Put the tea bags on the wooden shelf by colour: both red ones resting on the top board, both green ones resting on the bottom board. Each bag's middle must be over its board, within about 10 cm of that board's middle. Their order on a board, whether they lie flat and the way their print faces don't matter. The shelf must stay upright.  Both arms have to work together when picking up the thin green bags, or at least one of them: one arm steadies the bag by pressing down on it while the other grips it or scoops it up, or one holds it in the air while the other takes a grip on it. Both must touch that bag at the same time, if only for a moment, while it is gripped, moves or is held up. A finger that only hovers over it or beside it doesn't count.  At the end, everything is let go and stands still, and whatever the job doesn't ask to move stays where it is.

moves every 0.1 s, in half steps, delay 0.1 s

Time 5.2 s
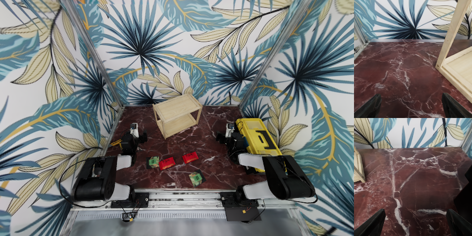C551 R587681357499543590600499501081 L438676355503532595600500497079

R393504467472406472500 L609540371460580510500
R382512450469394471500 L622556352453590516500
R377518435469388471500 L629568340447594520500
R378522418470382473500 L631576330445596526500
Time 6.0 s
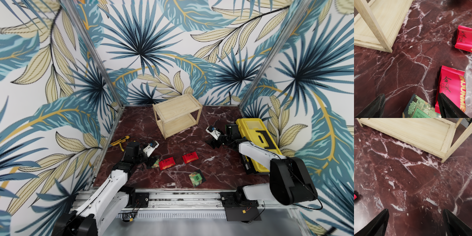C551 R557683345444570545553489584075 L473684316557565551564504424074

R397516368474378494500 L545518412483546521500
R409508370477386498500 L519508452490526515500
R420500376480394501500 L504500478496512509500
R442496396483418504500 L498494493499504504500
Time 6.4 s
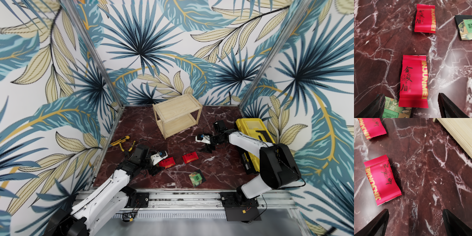C551 R541686331436577501497496600075 L481687303560574530544501410074

R461492414484436507500 L499494497
R481490439487462506500 L499492497
R491488458487478506500 L501492498
R493488469489488506500 L500492500
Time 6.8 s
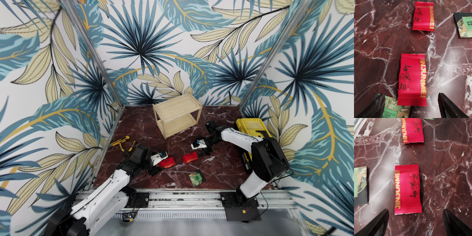C551 R535687323439577480468499595075 L480688303560575529543501410074

R492488477489492506500 L502492501
R492488482490494505500 L500494500
R492488482490494505500
R493490484492496503500
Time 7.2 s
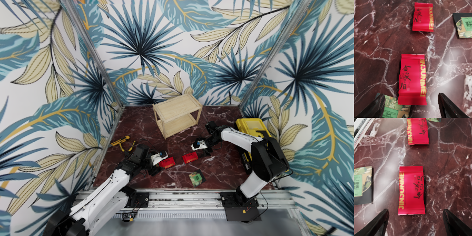C551 R535686321439576477465500594075 L480687303559575529542501409074

R494496487492498503500
R497498492
hold
hold
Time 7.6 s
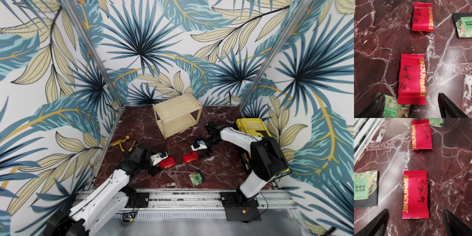C551 R534686319438574474464503593075 L480687302559575529542501409074

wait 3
R497508501503500499500 L506506502503502499500
R492514499504500500500 L509512504
R483530495507500503500 L518530509508504495500
R476546491507500503500 L523546511511506494500
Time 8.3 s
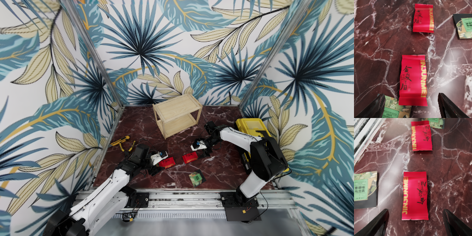C551 R533686319438574474463501593075 L481686303560574530542503409074

R473560487507502503500 L527562508511506494500
R470566495507502503500 L528564511510506495500
R477564499504504501500 L523552513508504497500
R483560504501504498500 L515544517504500500500
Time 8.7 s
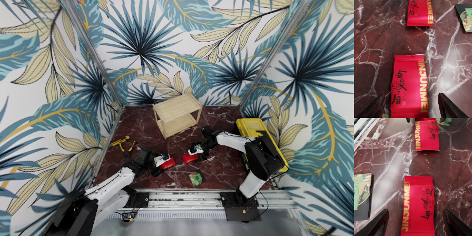C551 R528694316438574474461499592075 L484697303562574527538502407074

R493548506499506497500 L508532514502498501495
R499540502497506497500 L502530505497498503495
R504530500497504497495 L498522499497498503492
R505524498497504497495 L496518499499498504492
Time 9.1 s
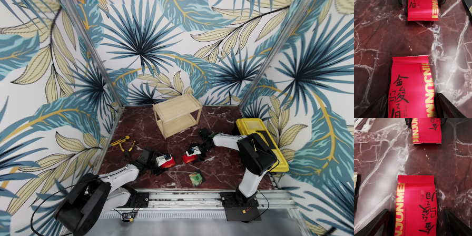C551 R527700317438574474462500592074 L486701305562574526537502407068

R508518497498504495492 L495514496499498504492
R507518498498504495492 L495516496499498504492
R509518499500502496492 L493516495499496504492
R509518499500502494492 L493514495499496504492
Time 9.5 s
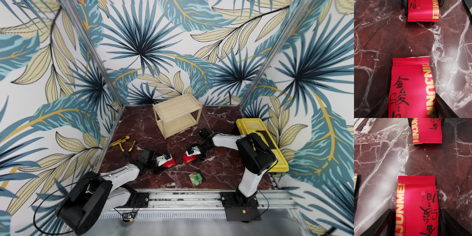C551 R526700316437573473462502592064 L486701305562574526537502407056

R509518499500502494492 L491514494499496504492
R509516499500502494492 L492514493499498504492
R511510500502502494492 L493506491499498502492
R511506500504502495492 L493498491502498501495
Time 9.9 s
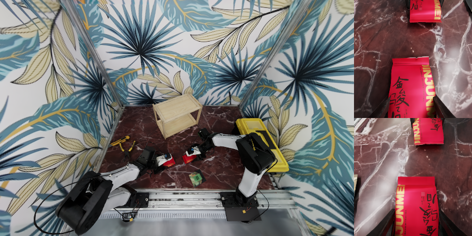C551 R526700316436572472462502593053 L486701306562573527537503407052

R511484500504502495492 L493478491502498501506
R511466500506502496492 L495456492
R512432513504510495495 L502422501495492502500
R513398522501518498495 L508398512489484506500
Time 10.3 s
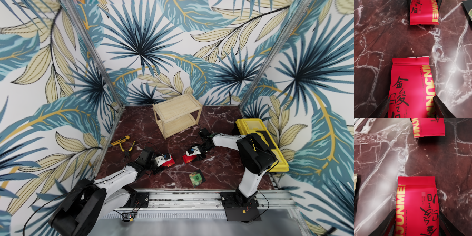C551 R527700316437573473463502593050 L486697305562572530538505408052

R514362546499534504506 L515374527484468509500
R518342569497550507500 L511370532477454510500
R526336587496566511500 L506370539474438511500
R529336595493576512500 L503370548476426512500
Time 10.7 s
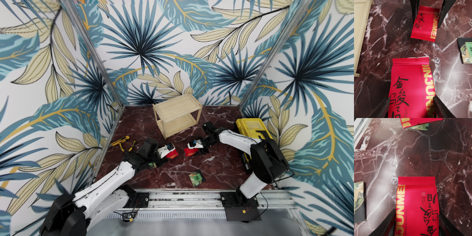C551 R529683324434573485478500598051 L491674312558573537549505413052

R526340603495580513500 L500374560478414513500
R526340609496584516500 L498380570482406514500
R523342618500586515500 L493392585489394513500
R523344629502588516500 L489400594496388511500
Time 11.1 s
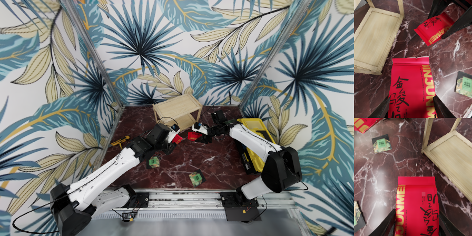C551 R533664340430571510517502599051 L498651323541577549576501435052

R518352642509586516500 L480426606503380508500
R514364651511586517500 L475444613510376506500
R511400642508576514500 L469468608516382504500
R509424626506566511500 L466482598520392504500
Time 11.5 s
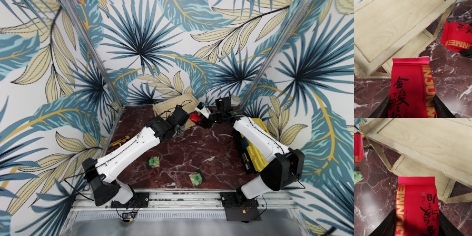C551 R535645360437567539554502584051 L503638342510576564598502482052

R508442589507548509500 L462490571520414504500
R503444559512532509500 L461490549520432504500
R500446532512518507500 L462488521514456503500
R496448522514510508500 L467484508509472504500
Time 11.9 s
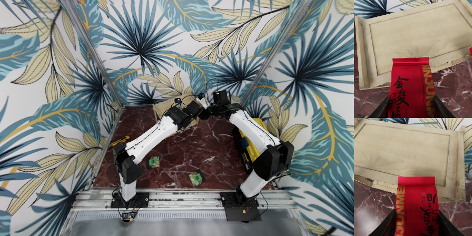C551 R537643372447568552572504569051 L503639354484571568598501522052

R493448517514506508500 L471486502506484507500
R493452512514504508500 L478488502504490506500
R491452512514502508500 L480494501503492508500
R491450512515500506500 L482494502502494507500
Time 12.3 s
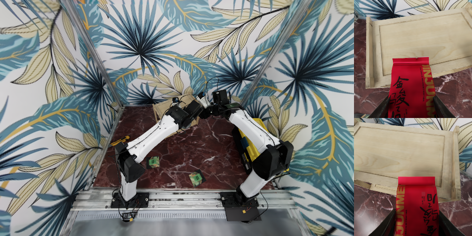C551 R537642373449567553575504566051 L501638355479570569596500529052

R494454510515500506500 L487494501502496507500
R495462507511500504500 L490496503
R499478502507500503500 L496498500
R501484498
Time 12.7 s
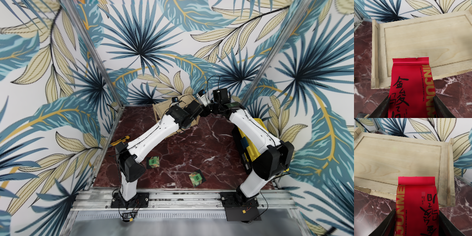C551 R536638375448564557575503566051 L499637355476569569595503530052

R501486498
R501488496
R501490496
R501490496
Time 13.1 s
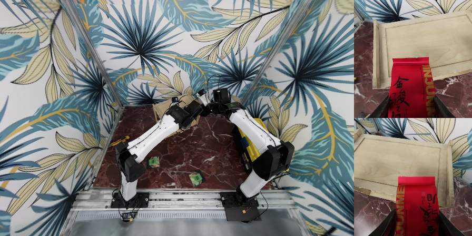C551 R536637375447563557575502566051 L499637355476569569595503531052

R501496498
hold
hold
hold
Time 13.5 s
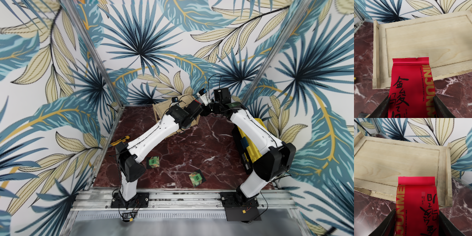C551 R536636375447562558575502566051 L499637355476568569595503531052

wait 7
R493506508 L496504511
R485508516 L494506521
R467514536 L486512546
R451528554 L478520567
R439546568494502498500 L473526586
R437556572493504497500 L474526593
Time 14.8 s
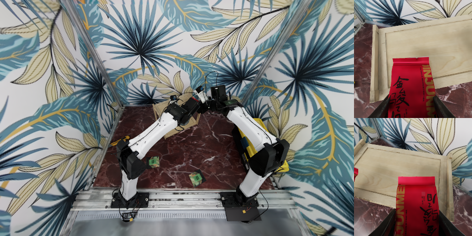C551 R531634380446560559574500568051 L495639361474568568595504532052

R447554565493504497500 L483526581501506496500
R458552552493504497500 L490524569501508496500
R476552534493504497500 L501520548501508496500
R488550521491504496500 L504520534501508496500
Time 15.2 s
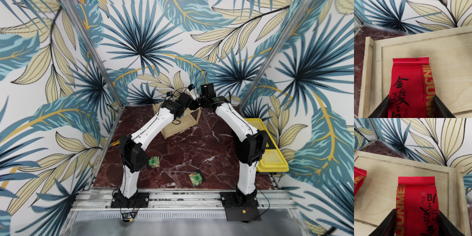C551 R521639390446560559574500568051 L490643373473568568594504533052

R493544512492504499500 L506516522501506496500
R495536513494504500500 L505514515500506496500
R496532509494502498521 L503514508499504497519
R496530509494502498521 L500516504496502499519
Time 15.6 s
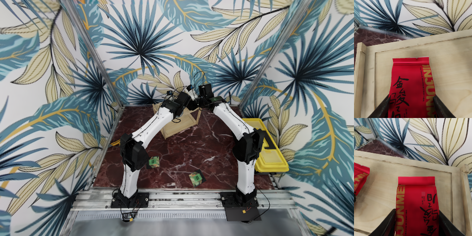C551 R520642392446561559574501567054 L491644377475568569595502531055

R494530509494502498514 L499516502496502500512
R497530507494502498500 L500518500
R498530506494502498500 L500516500
R498530506494502498500 L500514500
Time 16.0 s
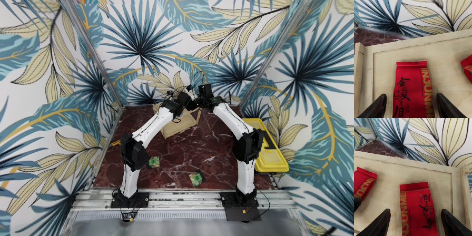C551 R520642392446561559574501567070 L491644377476568569595502531070

R499524504 L499508497
R502512501 L501502496
R511492489 L506488485
R517476479 L508476473
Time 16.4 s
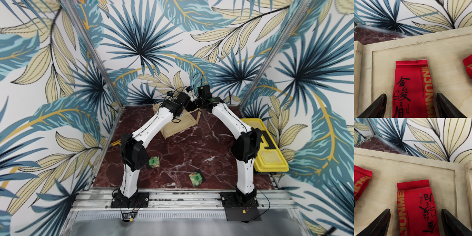C551 R520645393447562558575502566070 L491646377476569569595503530070

R536464458500500500495 L515462446
R553450437500500500495 L522446423
R555448410499500504492 L513432396497512503523
R544450397499500508492 L493416381493520506523
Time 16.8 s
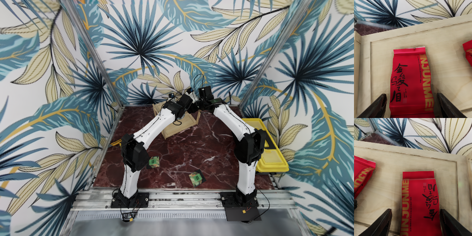C551 R523645387448565556575502566065 L494647371476571566596506528075

R513484385494500515492 L448424375484538513512
R477512382492498520492 L426444377474556518500
R441540376486498525492 L409490381465576518500
R417548371485498528492 L406522390462590515500
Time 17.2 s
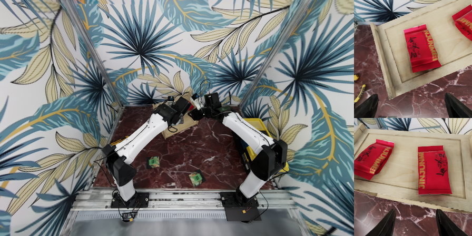C551 R525646369446565553575508565054 L488638353484576563599513509092

R411546375484502530492 L416556396465598501500
R417540382486506531492 L438568405473606487500
R421536390486510531492 L463572413480608469500
R423536390484512530492 L479570421484608457500
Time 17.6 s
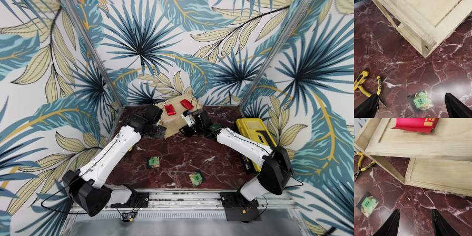C551 R510659346438566542571524566043 L468651336504589545594513468092

R423538390482512529492 L493568424493606452500
R423540390480512529492 L499568425500606451500
R422542392480514529492 L503568420514602452500
R421546394478514528492 L502564423529596453500
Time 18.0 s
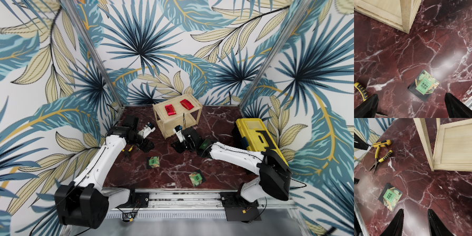C551 R496670325432565534568539562031 L458668324535590524573489433092

R421556405478514524492 L504564429538588457500
R426566415476514518492 L503562437548580459500
R430562447482514514495 L504554450549570463500
R433556469486514514500 L504548457547560467500
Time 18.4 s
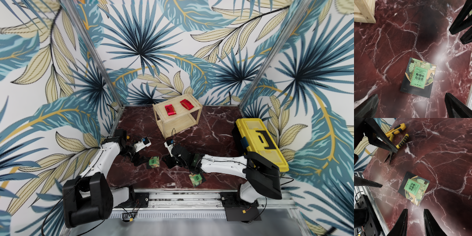C551 R482681306427562527565552556021 L454683311558580515542485411092

R442542501493512512500 L510524474542546474500
R445522519499510513500 L512510485537534478500
R458498526504508512500 L515494495527522485500
R470490523505506510500 L514486497518512488500
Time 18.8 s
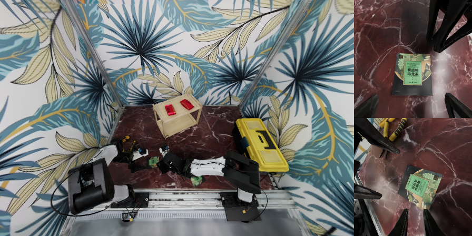C551 R473691303427563526566556550020 L453691307568572513522497402092

R483490515504504506500 L517484496509506488500
R493492512 L515482495504502489500
R498494510 L516484493501500487500
R499494508 L516484493500500489500
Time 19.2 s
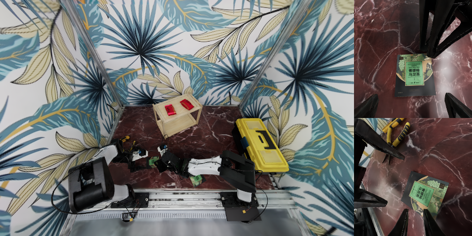C551 R470691305425561527565558550020 L453691307569571514517503402092

R501496509 L514486492497500490500
R501496509 L510488491497500492500
R502496507 L507490492
R500496504 L504494495
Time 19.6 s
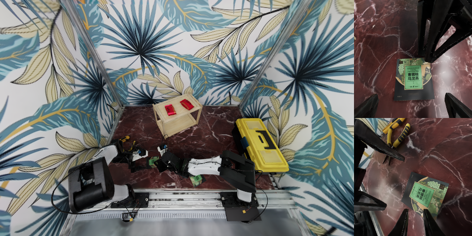C551 R470690305425560528565558550020 L454689307572568514517502402092

R500498504
R501498503
hold
hold
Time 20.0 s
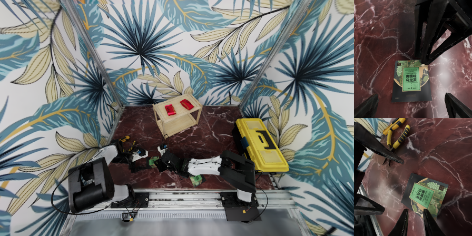C551 R470690305425560529565557550020 L455689306573567513517501402092

hold
R499504502 L501506503504500501500
R499508502 L503512503507500503500
R499520502499500497500 L509526504513498505500
R497532501498498495500 L514536508519498507500
R499542502497498492500 L516544513519498505500
R499544502497498492500 L514548520519496505500
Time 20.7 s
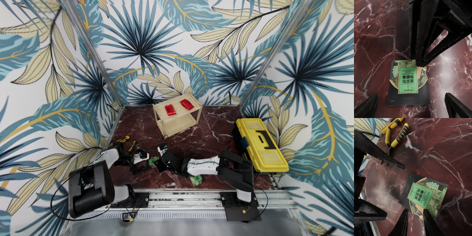C551 R470693306426561529566557549020 L457692304572568516517505402092

R502540501497498492500 L506546522510494502500
R504536500497498492500 L503544520500494500500
R505530498497498492500 L499538519494496498500
R508524497498498495500 L501534513491496496500
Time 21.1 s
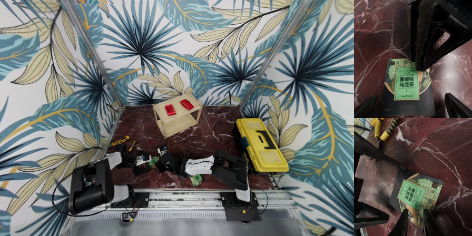C551 R470699306428564528568555548020 L458699305571568518519507402092

R508522497498498495500 L500524511493498497495
R510524495498498493500 L500518511494498498495
R512524496497498492500 L497514512499500504492
R512524496497498492500 L494514509500500506492
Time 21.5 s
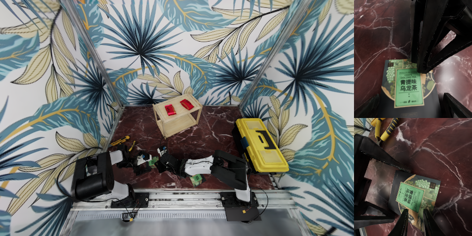C551 R470699306428564528568555549020 L459701306574565517521502402087

R512524496497498492500 L493514506500500506492
R513524494497498492500 L493516506500500506492
R512524496497498492500 L494516504500502506492
R513524494497498492500 L494514504499502508492
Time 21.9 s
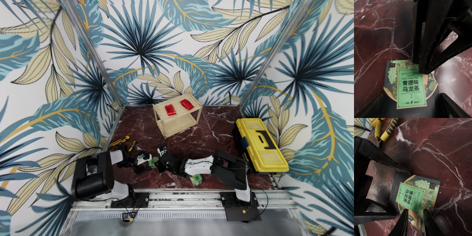C551 R470699306428564528568555549020 L459701306574565517521502402078

R511524494497498492500 L493514502499502508492
R512522492497498492500 L493514502499502508495
R512522492496500494500 L493514502499502508506
R511522494496500494500 L493514502499502508500
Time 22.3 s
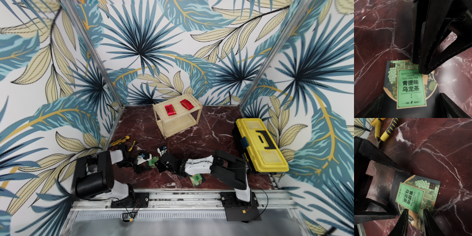C551 R470699306428563528568555549020 L459701306574565517521502402076

R511522494497500492500 L494514500499502508500
R511520494496500494500 L494514500499502508500
R511520494496500494500 L494514500499502508500
R511520494497500492500 L494514500499502508500
R511520494497500492500 L494514500499502508500
R511520494496500494500 L493514502499502508500
R511520494496500494500 L493514502499502508500
R511520494497500492500 L494514500499502508500
R511516494497500492500 L496514500500500506500
R511512494497500492500 L496514500500500506500
R521498491497500492500 L494510500502500507500
R528484488497500492500 L493506502503502510500
R551462479498496493500 L494492500506502511500
R574440471498494493500 L493476502509502510500
R595420466508478497540 L497456501505498508500
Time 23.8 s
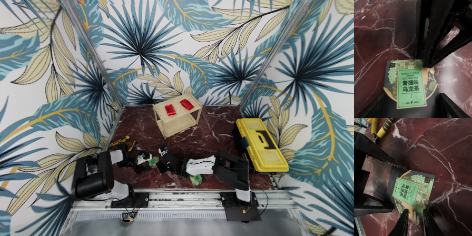C551 R474699304431567526570553549019 L459701307573566517520503402076

R600400470516464502540 L506438500499492502500
R607400473528440506540 L521434502493484495500
R612410471536422506536 L532436506488474491500
R611430464542408508527 L543452510488464487500
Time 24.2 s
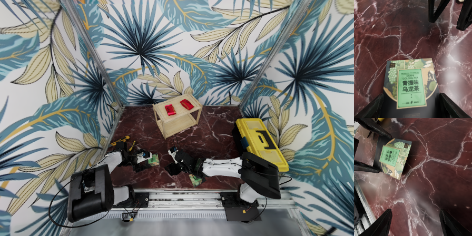C551 R494692301432571518564546562075 L460693308570568522523508403076

R607442456543400510510 L551466513489454485500
R600454453542398512500 L555480519493446484500
R596462452542400514500 L553480534497440486500
R589470449540404518500 L552476553501432486500
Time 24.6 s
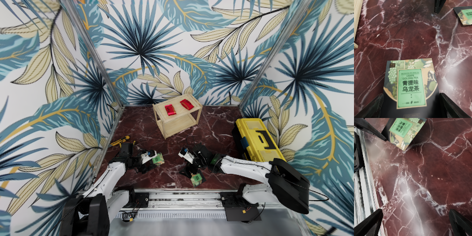C551 R514688299430571500534534588093 L469689306568567530538503408076

R585476447538408519500 L552470565506426485500
R581482448535414520500 L553468574510418485500
R575484450532418521500 L553462583515410484500
R570484452530424522500 L553458596519400484500
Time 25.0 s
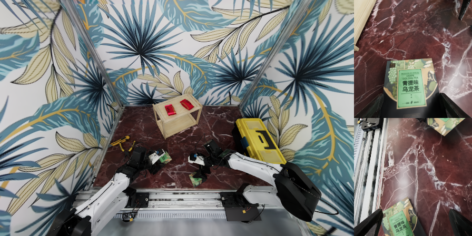C551 R530689295432571483498522598093 L481689309560566545559502419076

R564486456527428524500 L552454604522394481500
R550484466524438522500 L552448621530384479500
R535478475523446524500 L560426637539378477500
R518474481519462522500 L563420658547374473500
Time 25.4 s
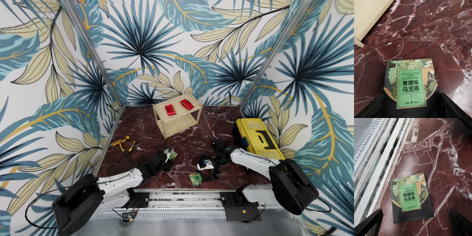C551 R541692290436570469468513594093 L492693316534569564584507447076

R507472488514474518500 L556430664548372476500
R497472492511484515500 L531454656544380481500
R493472497508490514500 L511472642537390489500
R490472503506496511500 L488484607528412494500
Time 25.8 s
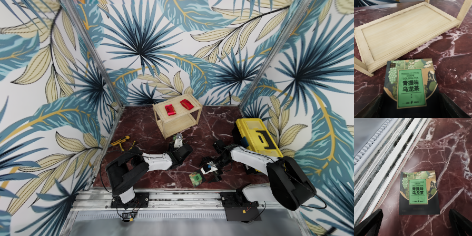C551 R544692288438569464455506589093 L506689341497555583600506500076

R490472505505498510500 L477490581522432500500
R487474506503500510500 L459490544516454504500
R490476505503500510500 L462488521511472504500
R493482502503500508500 L469486507509484504500
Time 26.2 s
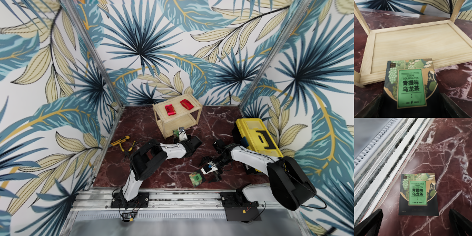C551 R543690288436568463454504588093 L507689353473549583596503529076

R496488500 L480484507507488503500
R497494501 L484484509507490503500
L486484509507492503500
L489486511508494501500
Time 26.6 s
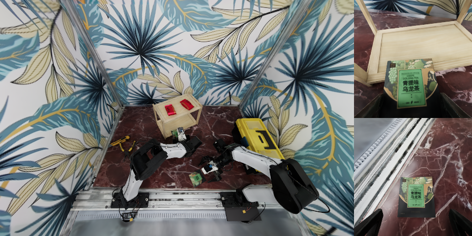C551 R543688288434566464453502588093 L505689352469548582594504533076

L494490509506496500500
L498492506
L503496503
L505498504
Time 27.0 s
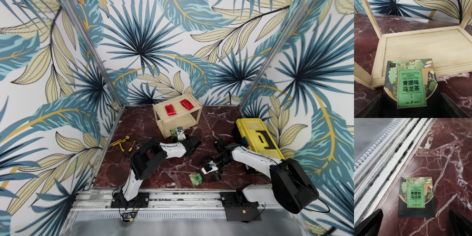C551 R543688288434566464453502588093 L503688353467546583593504535076

L506498502
hold
hold
hold
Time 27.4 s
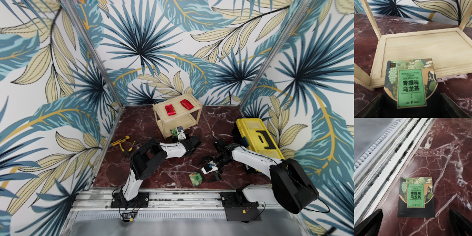C551 R543688288434566464453502588093 L504687354467545583593503536076

hold
R498508499 L500504506
R496514499504500501500 L497508514
R490526498509500504500 L491514533
R486540492513500505500 L487522549
R484550487511500504500 L485526561
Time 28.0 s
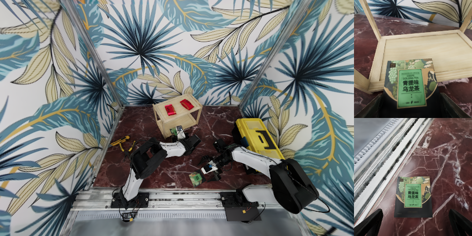C551 R542690289434567466453499589093 L503688357466544583593502537076

R481552493512500507500 L489528567496502499500
R484550502506502502500 L495524562496504499500
R490548503498502499500 L500522556497506497500
R496542500493504497500 L502518539496508499500
